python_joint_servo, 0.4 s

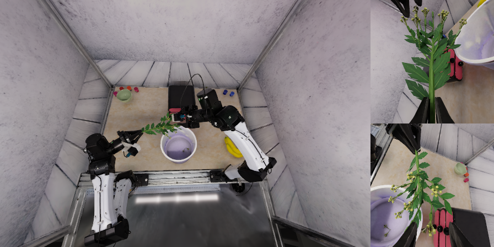R joints 39 92 112 -67 -29 -55, 264 0 366, 19 76 -62, 92 7 38, 41. L joints 14 40 37 -21 67 82, 225 205 286, 58 -80 -15, -47 -18 -86, 7. Camera 3 18 900, 40 -8 -91, -5 -100 6
right.servo_j([0.673, 1.607, 1.957, -1.167, -0.512, -0.967])
right.gripper.move(0.041)
left.servo_j([0.247, 0.692, 0.653, -0.374, 1.173, 1.432])
left.gripper.move(0.007)

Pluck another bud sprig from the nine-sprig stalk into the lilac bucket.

right.servo_j([0.699, 1.635, 1.928, -1.125, -0.492, -0.943])
left.gripper.move(0.000)
